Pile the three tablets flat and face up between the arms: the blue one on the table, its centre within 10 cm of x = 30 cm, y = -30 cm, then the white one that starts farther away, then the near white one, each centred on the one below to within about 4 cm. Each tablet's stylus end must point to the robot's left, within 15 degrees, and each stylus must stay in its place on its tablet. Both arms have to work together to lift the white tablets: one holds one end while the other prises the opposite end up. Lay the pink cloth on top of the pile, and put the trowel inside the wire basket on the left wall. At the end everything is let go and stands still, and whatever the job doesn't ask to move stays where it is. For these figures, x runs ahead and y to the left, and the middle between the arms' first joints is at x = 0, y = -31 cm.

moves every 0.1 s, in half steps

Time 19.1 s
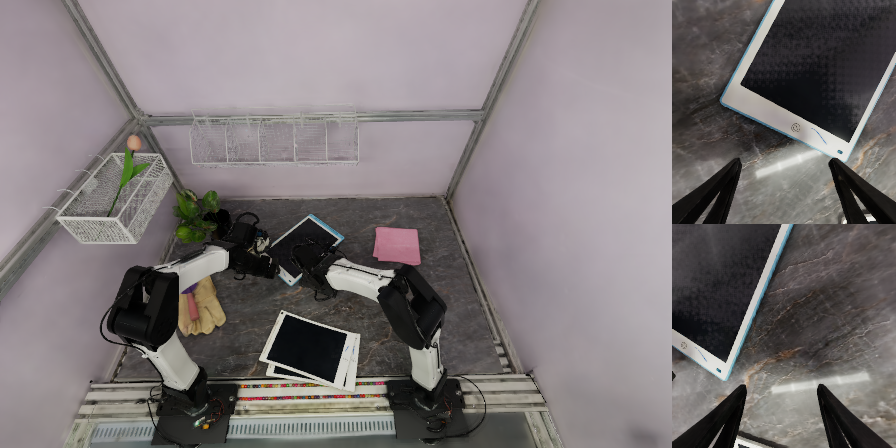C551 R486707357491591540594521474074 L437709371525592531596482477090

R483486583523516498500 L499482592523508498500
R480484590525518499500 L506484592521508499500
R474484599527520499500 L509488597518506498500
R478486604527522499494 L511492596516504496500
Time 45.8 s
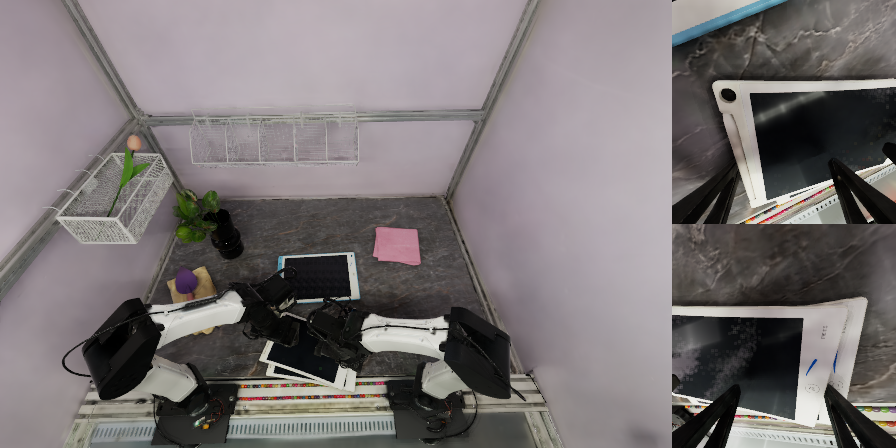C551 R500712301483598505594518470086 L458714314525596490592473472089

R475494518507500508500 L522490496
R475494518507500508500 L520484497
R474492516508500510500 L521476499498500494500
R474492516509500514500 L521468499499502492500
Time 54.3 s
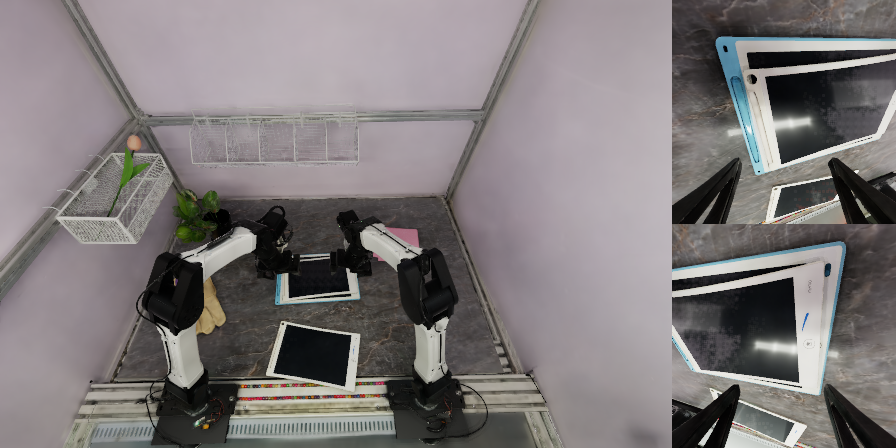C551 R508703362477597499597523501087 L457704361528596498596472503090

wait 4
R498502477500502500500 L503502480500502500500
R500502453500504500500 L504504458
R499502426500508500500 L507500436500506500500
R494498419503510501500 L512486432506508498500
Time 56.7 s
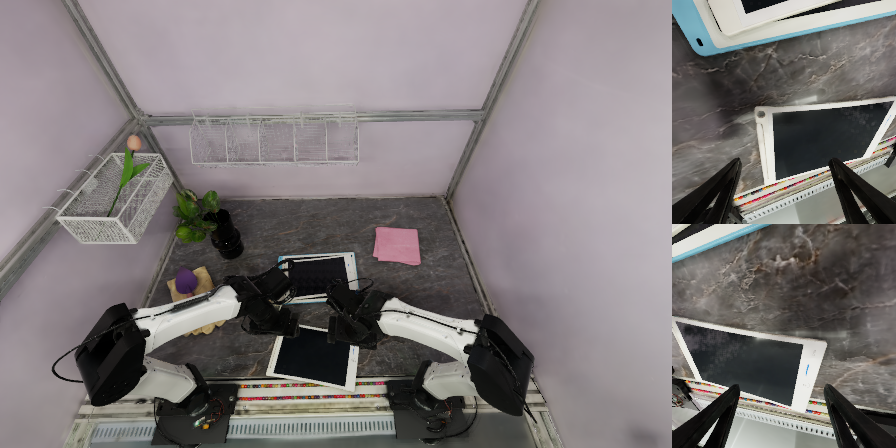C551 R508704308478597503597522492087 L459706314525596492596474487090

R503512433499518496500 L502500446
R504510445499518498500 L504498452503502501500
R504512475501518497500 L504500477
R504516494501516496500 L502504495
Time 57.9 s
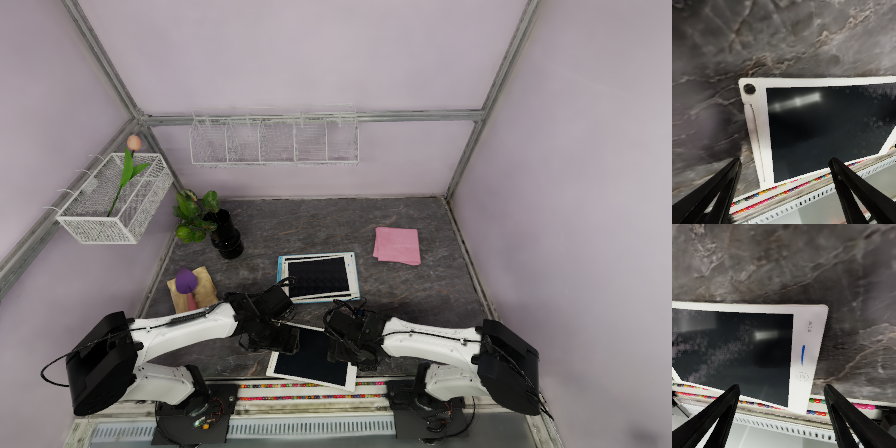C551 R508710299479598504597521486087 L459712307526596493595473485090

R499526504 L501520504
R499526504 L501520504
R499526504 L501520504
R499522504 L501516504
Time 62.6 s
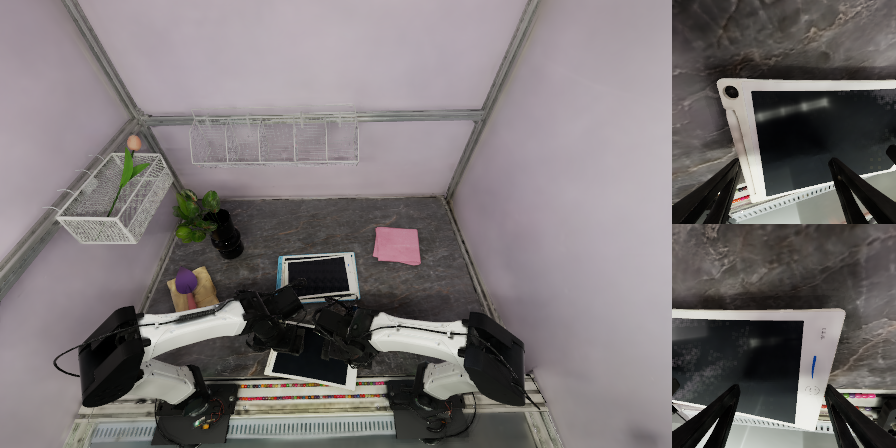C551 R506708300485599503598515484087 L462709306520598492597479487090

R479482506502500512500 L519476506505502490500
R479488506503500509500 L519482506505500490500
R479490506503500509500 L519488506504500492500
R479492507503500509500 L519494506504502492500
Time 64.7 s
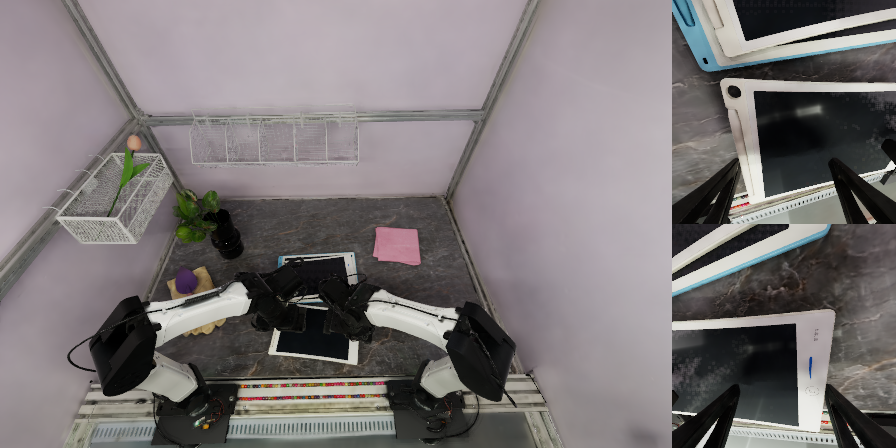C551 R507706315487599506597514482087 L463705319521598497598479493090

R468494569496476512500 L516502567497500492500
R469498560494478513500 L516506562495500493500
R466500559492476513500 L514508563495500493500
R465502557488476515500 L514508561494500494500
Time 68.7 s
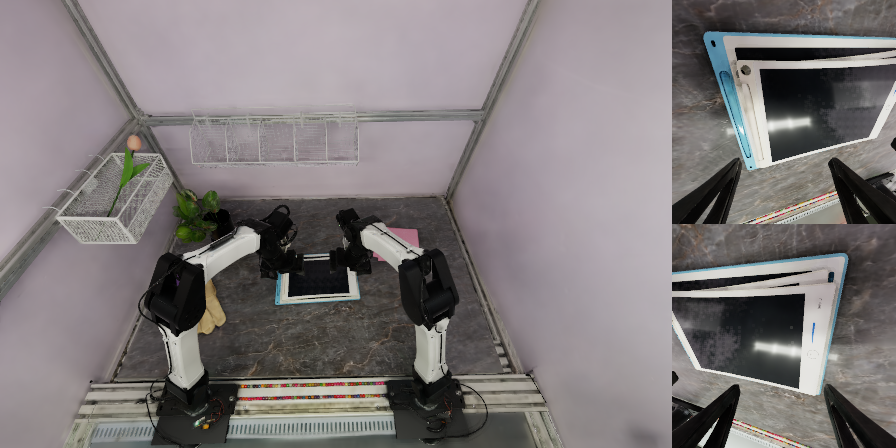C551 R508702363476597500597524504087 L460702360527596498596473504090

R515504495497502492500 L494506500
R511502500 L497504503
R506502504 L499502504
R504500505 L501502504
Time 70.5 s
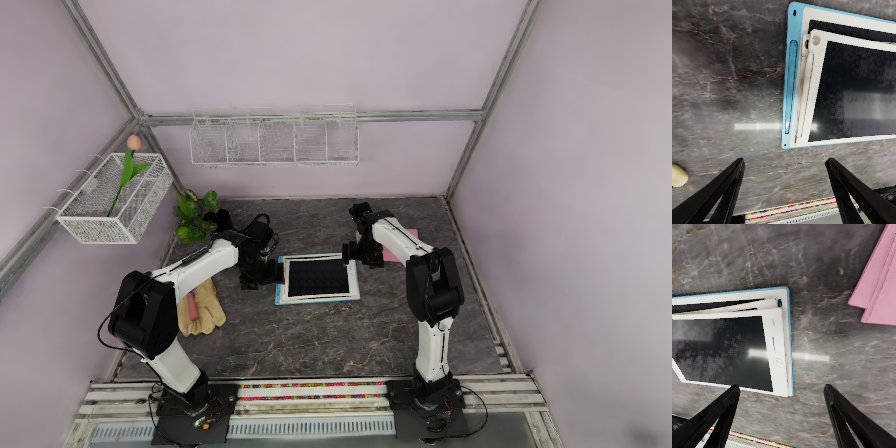C551 R519700369482598506598518500087 L445700351519598504597480514082

R538502535504500492500 L438488476512486509495
R548502544505502492500 L422490460512482510500
R539504537504502492500 L441486472512486509500
R541514536501502491494 L441486477512486509495
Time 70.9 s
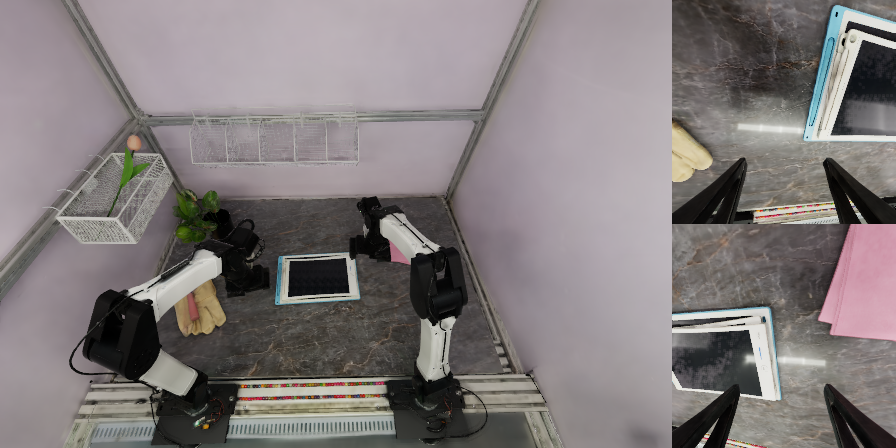C551 R525698374484598511599516499086 L435699345515598510597483520078

R541518536501502491494 L434490475512486509495
R548518544503502490500 L416496462510482511500
R538516533501502491500 L437492474510488509500
R540516539503502490500 L437492480510490511494
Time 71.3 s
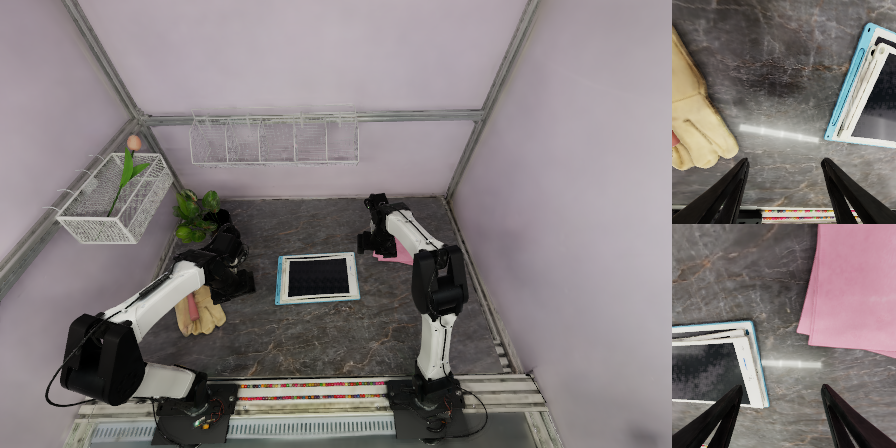C551 R532698379488598513599512497082 L425697341510598516595486529073

R540518541503502490500 L429500481509490512494
R549520548503502490500 L409504473509486514500
R539520537502502493500 L434500481509492512500
R542520540504502492495 L436500489511492513493
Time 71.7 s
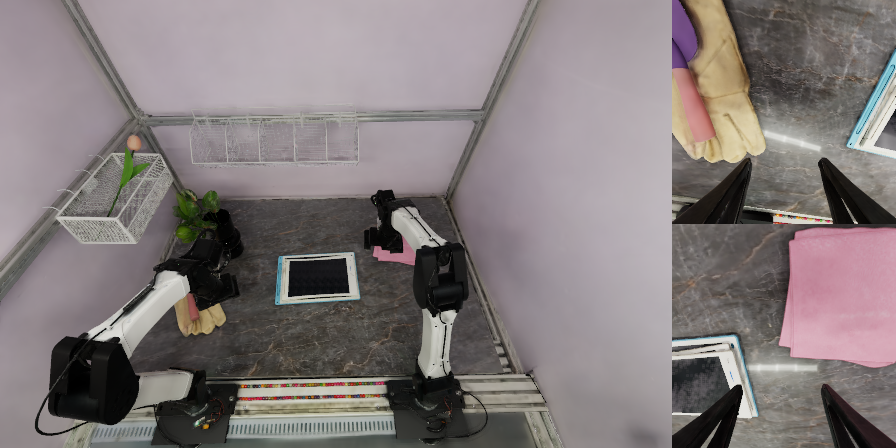C551 R537698383491598515599510496082 L414697338504598519592489537069

R541522543504502492495 L430506494511492513493
R547522553505502492500 L409510490512486515500
R537524542504502492500 L432506495509492514500
R541524543504502492500 L437504502511494513493
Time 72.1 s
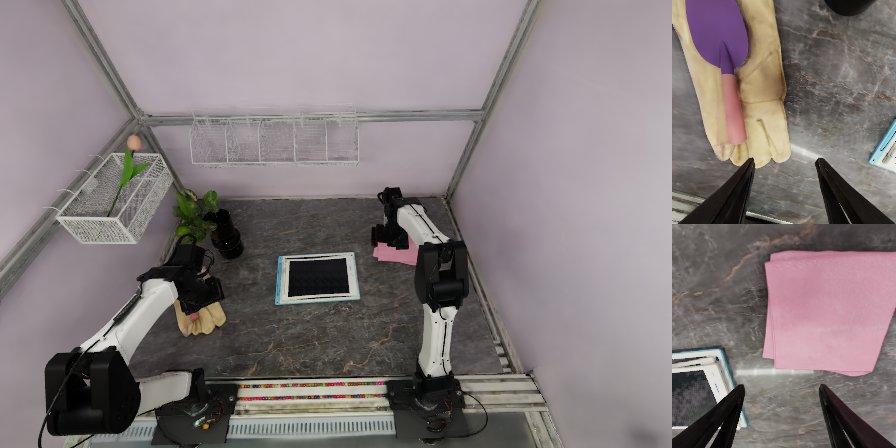C551 R544699388495598517600507494077 L403698336497598522589492545062

R542522544505502492500 L429506504512494515493
R544524552507504491500 L418510502514490514500
R539524543506504494500 L433506503512494515500
R534524541504502494495 L447504506511498513493
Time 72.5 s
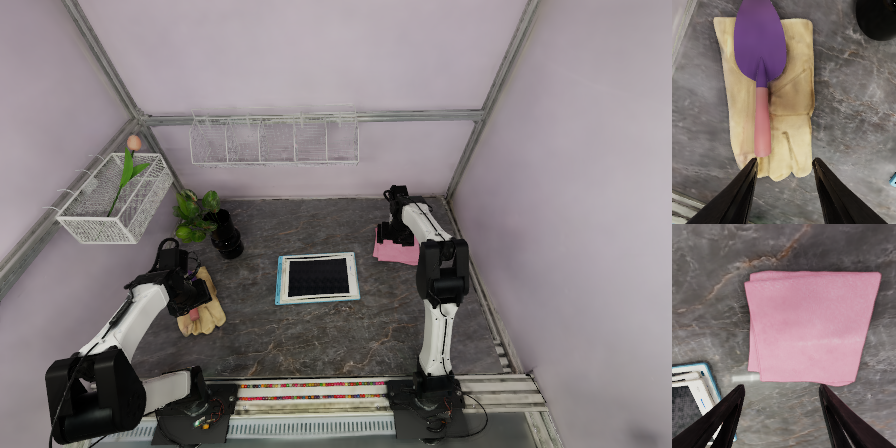C551 R550701392498598520600504492076 L392700335491596525586495551054

R529520538504500494495 L454502508510498511493
R524520538504500494500 L453502506510498511500
R525522534504502494500 L457502505510498511500
R521522529 L465502504508500510500
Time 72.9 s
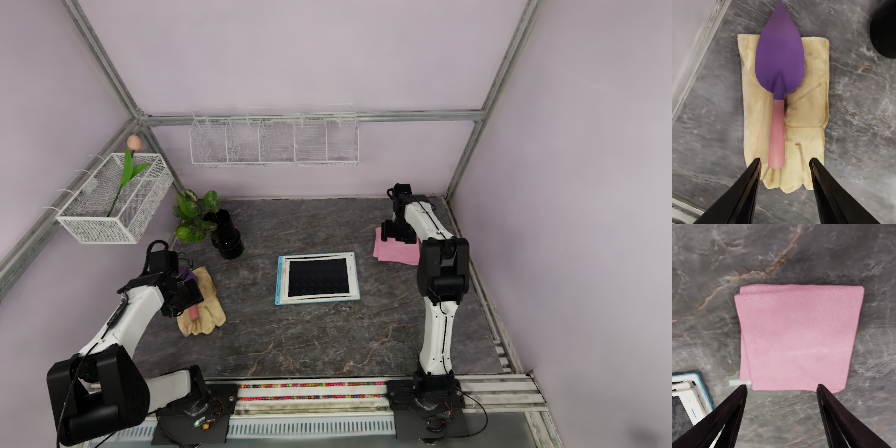C551 R554701395500598522600502491073 L385701336487595527584496555049

R518522527 L470502505507500508500
R517520528 L474502505507500508500
R517520528503500497500 L475502503507500508500
R516520526 L477504502505500507500
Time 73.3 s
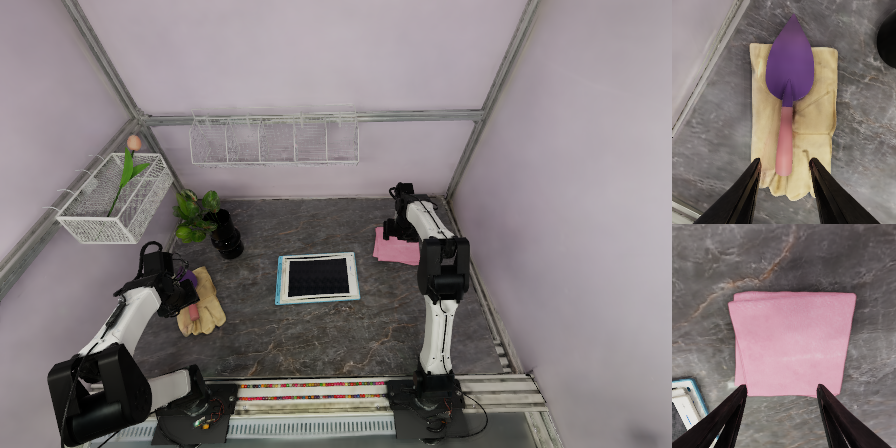C551 R556701397501597523600501491073 L382701336485594529583496556049

R515520524503502497500 L475504503505500507500
R512520521 L482502502505500507500
R507520521 L488504502504502505500
R507520519 L494504500502502506500
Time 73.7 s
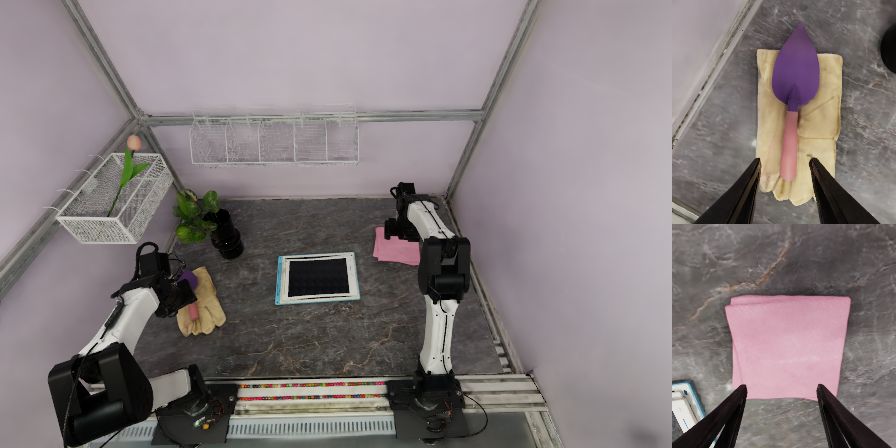C551 R557701398502597524600501490073 L380701336483594530582497557049

R506520517 L494504500
R504520518 L494504500
R504520518 L494504502
R505518513 L496502501
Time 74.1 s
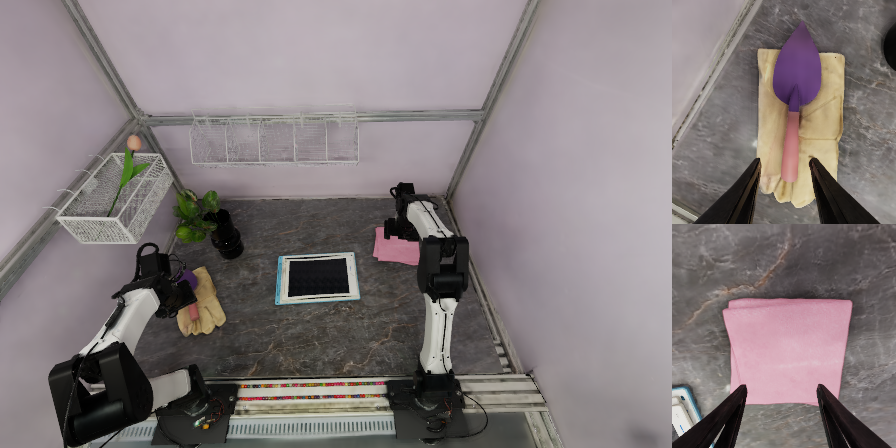C551 R557703399502597524600500490073 L380701336482594530582498557049

R503510508 L496498501
R502500506
R501496504
hold
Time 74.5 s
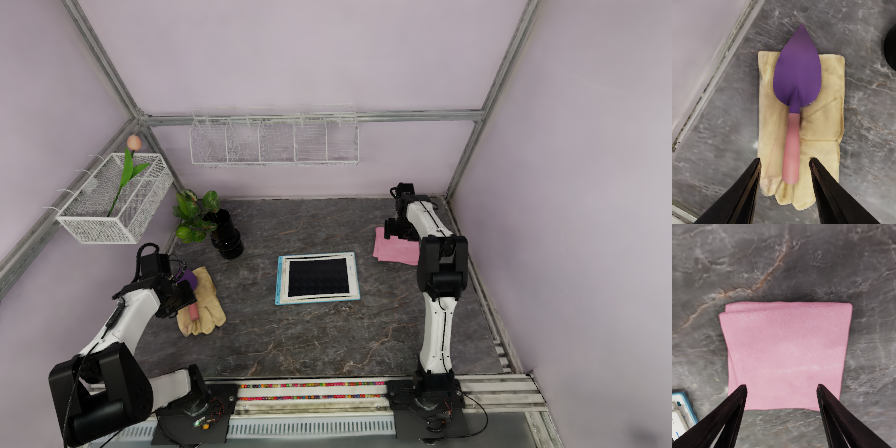C551 R557704400502597524599500490072 L379701336481593530583498556049

hold
hold
hold
hold
R504518501 L496512518503504501500
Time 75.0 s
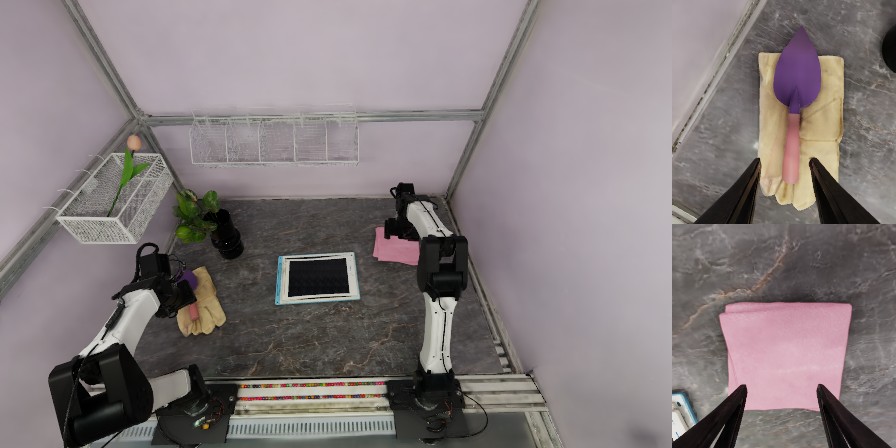C551 R558704400502597524599500490072 L379701336481593531583498556049

R508534505 L490524536505508502500
R508546505497500499495 L485538552508510504493
R506552500496500499495 L484546557508510504493
R502546495 L486540556510510505500
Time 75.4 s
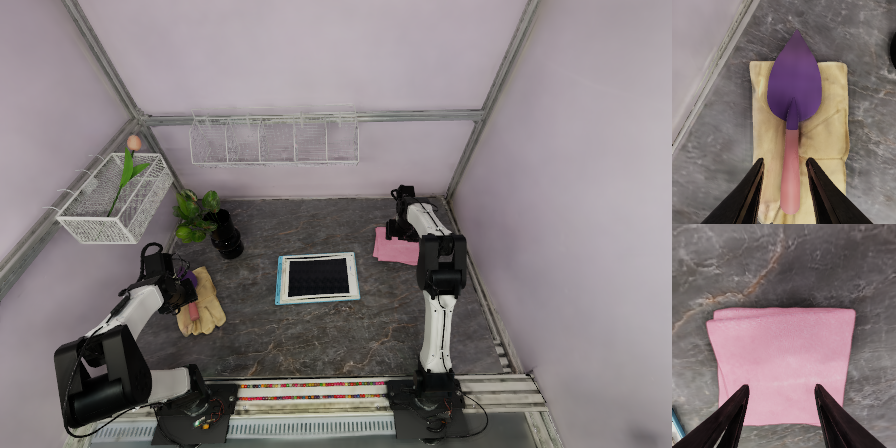C551 R559708402503597525599500490068 L377707342480592533585499553042

R500532494 L489526546511508502500
R500528494 L492522537510506503500
R499530492 L496524529506504500500
R499534492 L499528522
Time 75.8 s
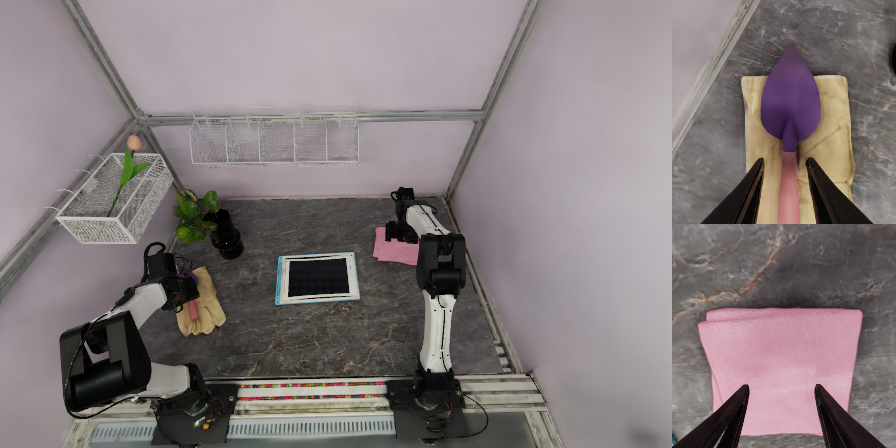C551 R559710402503597525599500490068 L375710346479591537586499552042

R498534490 L499528515
R498532490 L502522512
R498530490494498500483 L502516510503504497486
R500528487494498500483 L503512509501504497485
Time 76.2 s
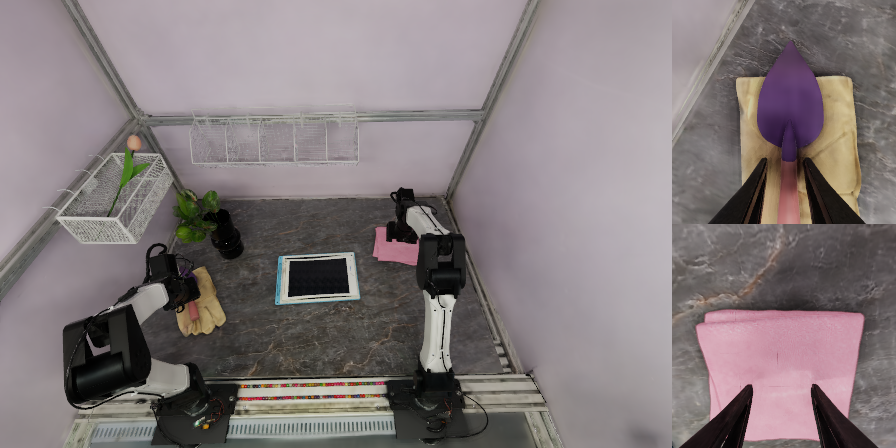C551 R559711403503596527600500490056 L375712347479590537586499551032

R499530485494500500490 L505510507501502497492
R498530482492500501500 L506508506
R498530482492500501500 L506510504
R498528482492500501500 L508510504
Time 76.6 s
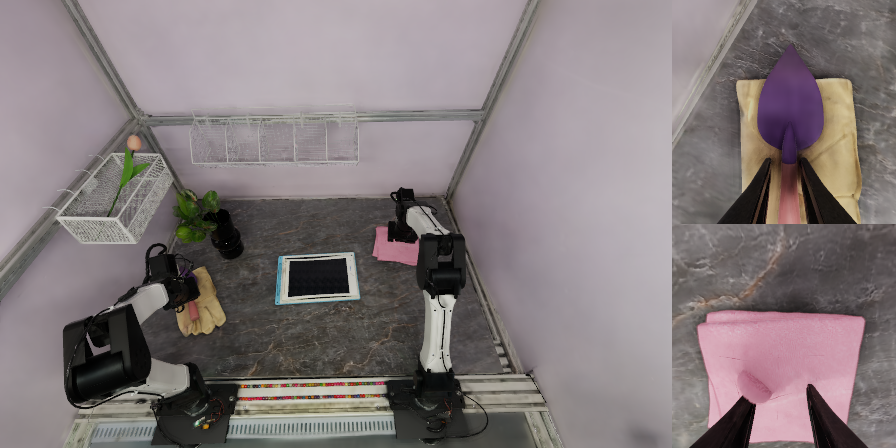C551 R559711403503596527600500490051 L374712348478590538586499551028

R498528482492500501482 L508510504499502496486
R498528482492500501482 L507506502499502496486
R501528480491500499490 L504502501499502498493
R501530480489500500500
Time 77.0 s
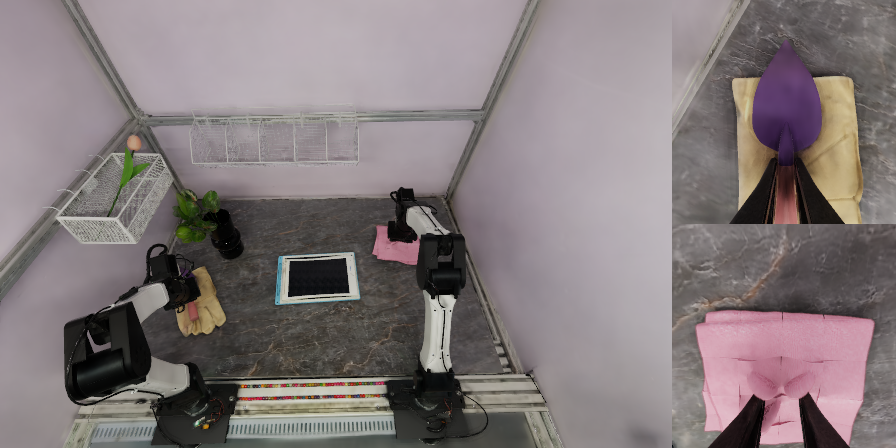C551 R559711404502596528600500491035 L375713348479590538586499551017

R501530478489500500500
R501530480489500500500
R501530480489500500482 L500502500499500498483
R501528480489500500482 L500500500499500498483
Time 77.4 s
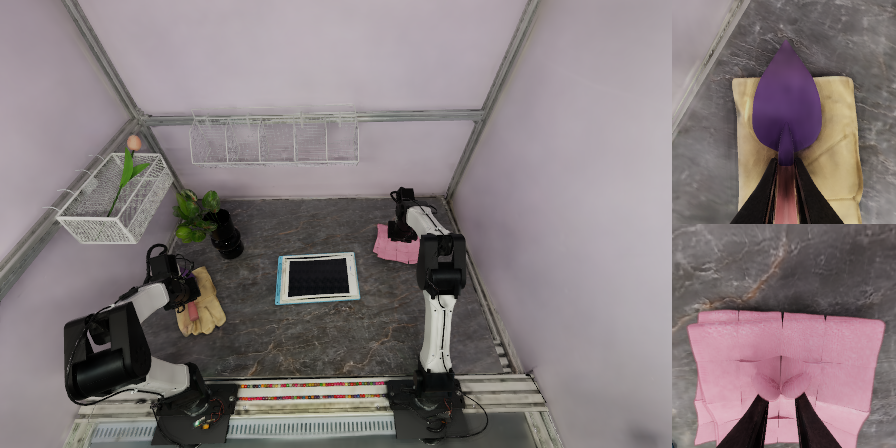C551 R559710404503596528600500491024 L375713348479590538586499551016

R501532478489500500490 L500500500499500498484
R499534479489500500500
R499534479489500500500
R501532478489500500500
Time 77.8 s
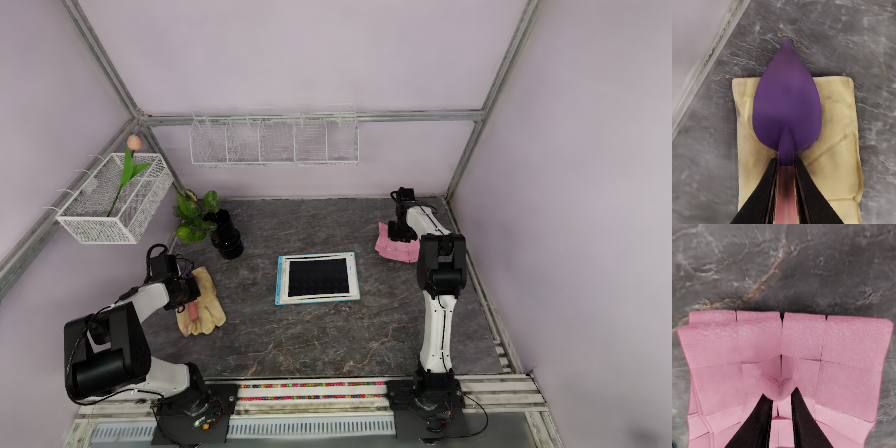C551 R559710404502596529600500491020 L375713348479590538586499551016

R501526478487500500481
R501520478487500500481
R501514480489500500483
R500512483489500500483
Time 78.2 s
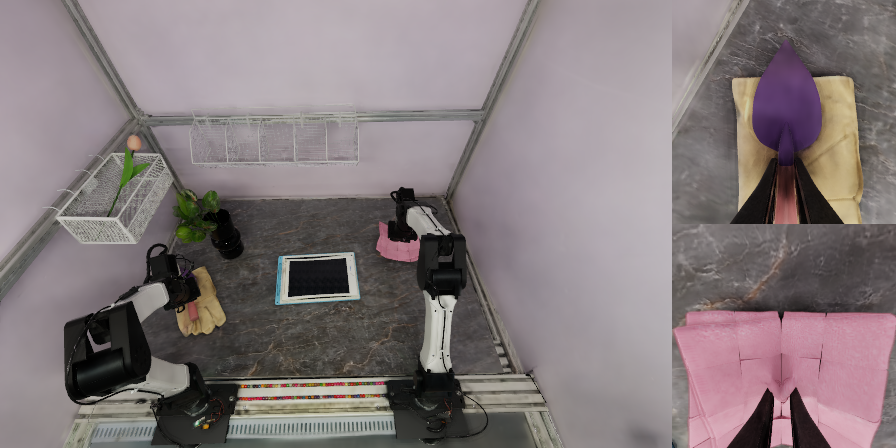C551 R559710404502596529600500491017 L375713348479591537586499551016

R500512483489500500483
R500512483489500500490
R500512483489500500490
R500512483489500500490
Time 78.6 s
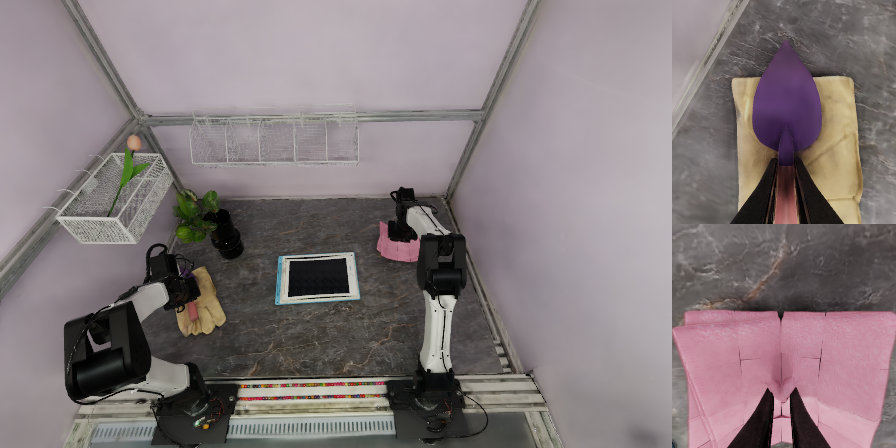C551 R559710404502596529600500491017 L375713348480591537586498551016

R500514483489500500490
R500512483491500499490
R500512483492500501490
R500512483492500501490
R500512483492500501490
R500512483492500501490
R500512483492500501490
R500512483492500501490
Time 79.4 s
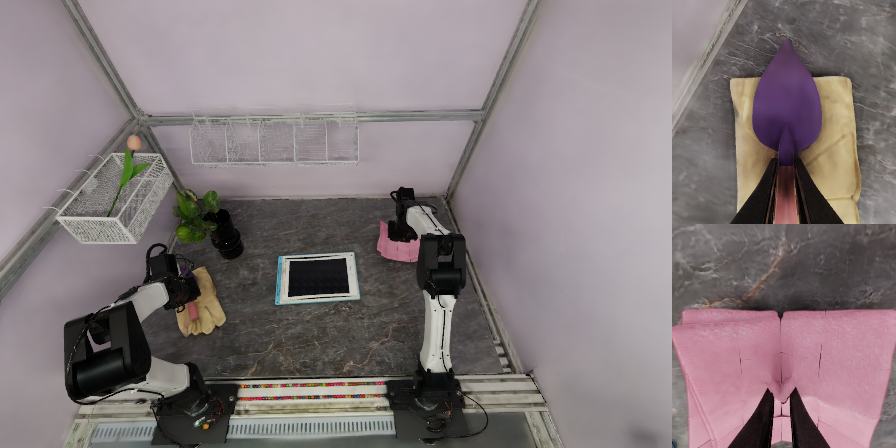C551 R559710404502596528600500491017 L375713348480591538586498551016

R499510485494500500490
R499510485494500500490
R499510485494500500490
R499510485494500500490
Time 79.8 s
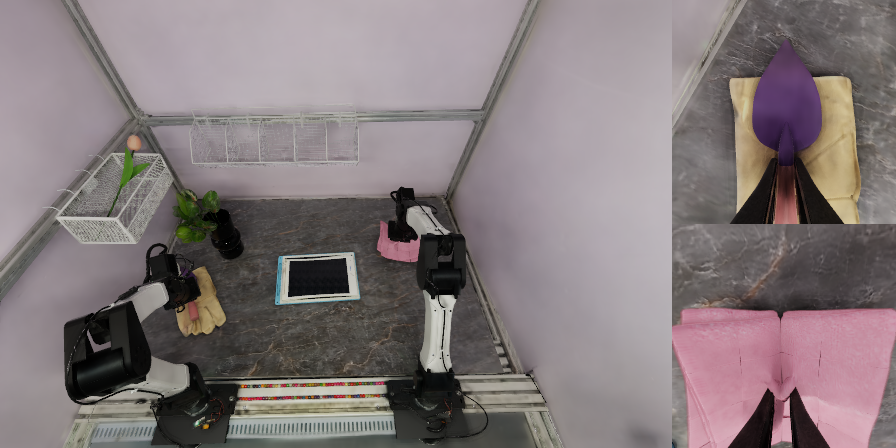C551 R559710404502596528600500491016 L375713348481591538586498550016

R499510485494500500490
R499510485494500500490
R499510485494500500490
R499510485494500500490
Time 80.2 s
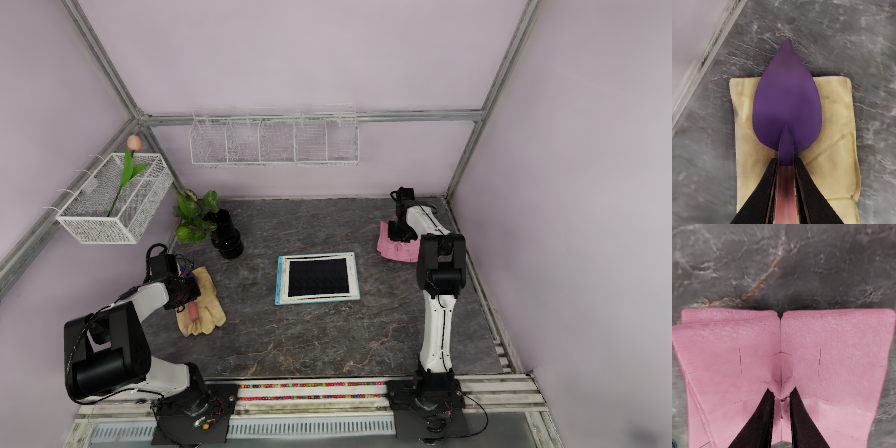C551 R559710404502596528600500491016 L375713348481591538586498550016

R499510485494500500490
R499510485494500500490
R499510485494500500490
R499510485494500500490
R499510485494500500490
R499510485494500500490
R499510485494500500490
R499510485494500500490
R499510485494500500490
R499510485494500500490
R499498485494500500490 L502492495
R499484485494500500490 L505482492
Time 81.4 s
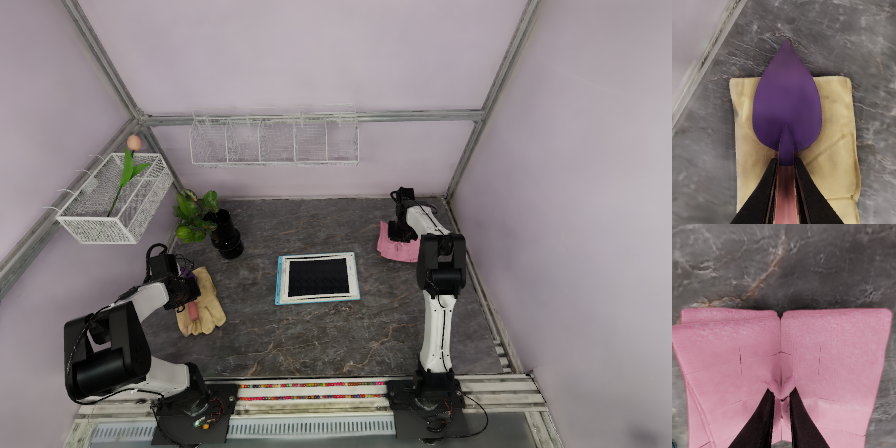C551 R559710403503596527600500491016 L375713348481591537586498550016

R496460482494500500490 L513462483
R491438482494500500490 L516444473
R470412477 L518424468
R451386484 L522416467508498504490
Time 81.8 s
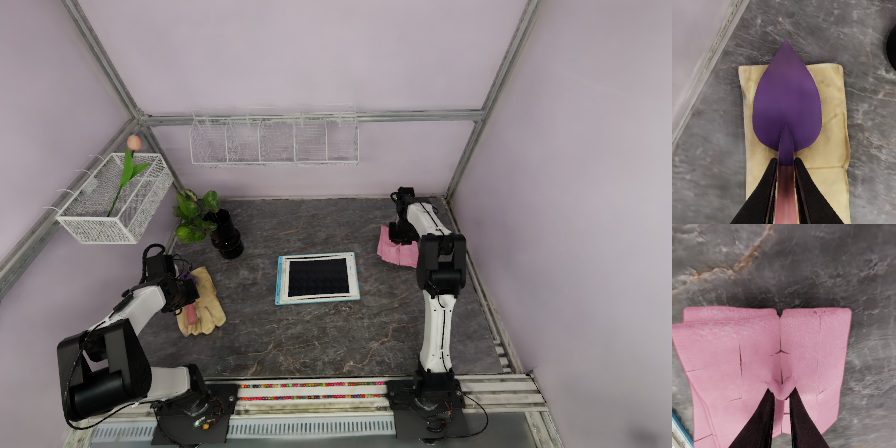C551 R559708397503599515600498491011 L378707343482591536587498550016

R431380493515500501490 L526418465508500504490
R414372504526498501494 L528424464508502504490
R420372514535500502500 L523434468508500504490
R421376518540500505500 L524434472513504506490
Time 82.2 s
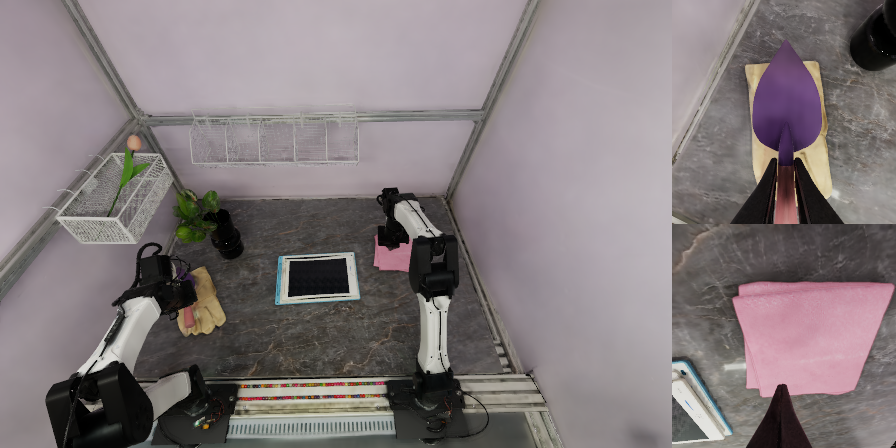C551 R547703389504600507600496495000 L383697337482590540589497546016

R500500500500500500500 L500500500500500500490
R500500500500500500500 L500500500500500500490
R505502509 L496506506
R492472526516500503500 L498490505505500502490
